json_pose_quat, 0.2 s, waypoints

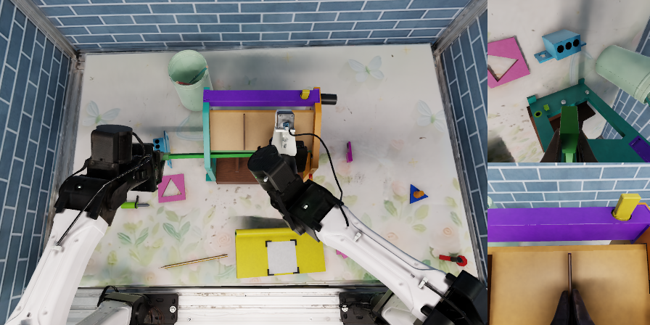R 399 -51 198, 86 -1 -50, -2 -100 0, 3. L 354 230 174, 49 -21 -85, 87 0 50, 14. Camera 154 18 868, 26 2 -97, -1 -100 -2
{"right": {"position": [0.399, -0.051, 0.198], "rotation": [0.004, 0.867, -0.007, 0.498], "gripper": 0.003}, "left": {"position": [0.354, 0.230, 0.174], "rotation": [0.256, 0.698, 0.660, 0.110], "gripper": 0.014}}

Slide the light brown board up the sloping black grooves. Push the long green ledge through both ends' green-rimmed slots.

{"right": {"rotation": [0.003, 0.867, -0.007, 0.498], "gripper": 0.000}, "left": {"position": [0.354, 0.229, 0.174], "rotation": [0.255, 0.697, 0.661, 0.109], "gripper": 0.011}}
